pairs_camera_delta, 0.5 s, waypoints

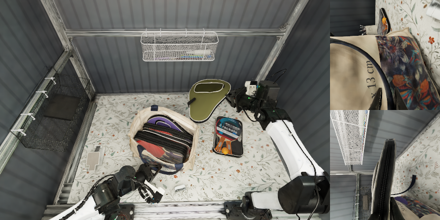R 276 -74 769, -55 -39 74, 37 68 63, 12. L -30 258 746, 76 -21 62, -33 69 64, 15. Camera 893, -1 -63 -78

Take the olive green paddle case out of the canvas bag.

R: position x=+13 y=-12 z=+179 rotation rx=-4.5 ry=+0.3 rz=+19.9 grip=-12 | L: position x=+0 y=+0 z=+0 rotation rx=+0.0 ry=-0.1 rz=+0.0 grip=-15
